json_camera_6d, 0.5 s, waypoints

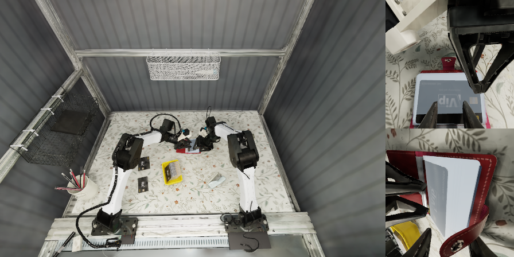R 31 127 999, -56 55 61, 82 33 46, 43. L -22 99 1021, 87 32 37, -2 77 -63, 32. Camera 886, -1 -63 -78
{"right": {"position": [0.031, 0.127, 0.999], "rotation": [-0.054, -0.768, 0.638, 0.823, 0.327, 0.464], "gripper": 0.043}, "left": {"position": [-0.022, 0.099, 1.021], "rotation": [0.492, -0.544, -0.680, -0.018, 0.774, -0.632], "gripper": 0.032}}

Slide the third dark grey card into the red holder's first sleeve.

{"right": {"position": [0.035, 0.133, 1.002], "rotation": [-0.051, -0.761, 0.647, 0.843, 0.314, 0.437], "gripper": 0.044}, "left": {"position": [-0.032, 0.101, 1.023], "rotation": [0.501, -0.551, -0.667, -0.011, 0.767, -0.641], "gripper": 0.032}}
